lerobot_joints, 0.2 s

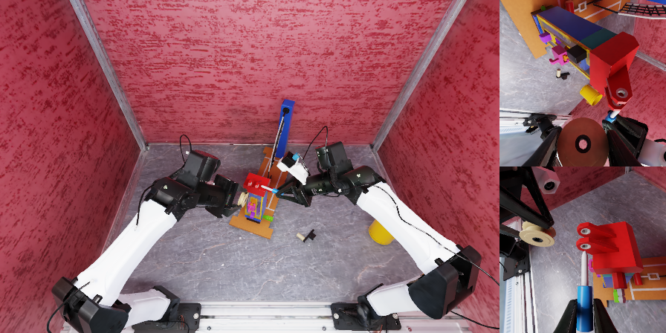R joints 27 83 80 -45 -40 -19, 281 -40 278, 16 80 -58, 91 -35 -23, 13. L joints -29 72 77 -52 24 -93, 256 83 286, 34 -65 -67, 68 -32 66, 44. Camera -127 61 893, 64 -1 -77, 0 -100 1
{"right_j1.pos": 27.0, "right_j2.pos": 83.0, "right_j3.pos": 80.0, "right_j4.pos": -45.5, "right_j5.pos": -40.3, "right_j6.pos": -19.2, "right_grip.pos": 15, "left_j1.pos": -28.9, "left_j2.pos": 72.1, "left_j3.pos": 77.0, "left_j4.pos": -52.2, "left_j5.pos": 24.1, "left_j6.pos": -93.2, "left_grip.pos": 50}

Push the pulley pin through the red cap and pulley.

{"right_j1.pos": 27.0, "right_j2.pos": 82.9, "right_j3.pos": 79.6, "right_j4.pos": -45.5, "right_j5.pos": -40.1, "right_j6.pos": -19.3, "right_grip.pos": 0, "left_j1.pos": -29.8, "left_j2.pos": 73.0, "left_j3.pos": 79.3, "left_j4.pos": -49.3, "left_j5.pos": 25.1, "left_j6.pos": -96.8, "left_grip.pos": 0}
